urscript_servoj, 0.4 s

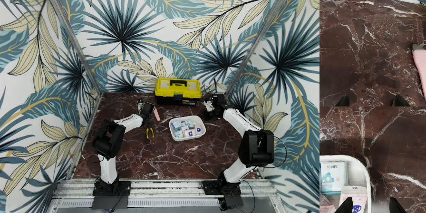R joints 1 96 72 -40 -6 -4, 404 -276 121, 42 12 -90, 14 -99 -7, 43. L joints -27 109 69 -11 -30 -33, 458 169 87, 70 20 -69, 28 -96 0, 53. Camera -109 59 880, 63 -2 -78, -1 -100 2
servoj([0.0247, 1.6777, 1.2612, -0.6983, -0.1007, -0.0751]) # right
rq_move(133) # right
servoj([-0.4697, 1.9098, 1.2101, -0.1954, -0.5265, -0.5680]) # left
rq_move(104) # left

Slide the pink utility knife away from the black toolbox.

servoj([0.0311, 1.9251, 1.6204, -1.0727, -0.1144, -0.1171]) # right
rq_move(158) # right
servoj([-0.5836, 2.3723, 2.0509, -0.9140, -0.5026, -0.8566]) # left
rq_move(108) # left
